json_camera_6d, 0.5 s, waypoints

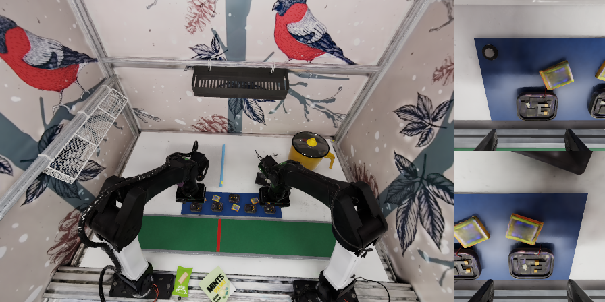R 184 223 818, -1 65 76, 100 4 -2, 64. L -139 207 811, -1 66 75, 100 3 -1, 63. Camera 809, 1 -66 -75
{"right": {"position": [0.184, 0.223, 0.818], "rotation": [0.044, -0.756, 0.654, 0.999, 0.041, -0.020], "gripper": 0.064}, "left": {"position": [-0.139, 0.207, 0.811], "rotation": [0.031, -0.754, 0.656, 0.999, 0.029, -0.015], "gripper": 0.063}}

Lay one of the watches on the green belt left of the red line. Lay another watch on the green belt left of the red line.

{"right": {"position": [0.184, 0.223, 0.817], "rotation": [0.044, -0.755, 0.655, 0.999, 0.040, -0.020], "gripper": 0.064}, "left": {"position": [-0.135, 0.222, 0.825], "rotation": [0.023, -0.748, 0.663, 1.000, 0.025, -0.008], "gripper": 0.064}}
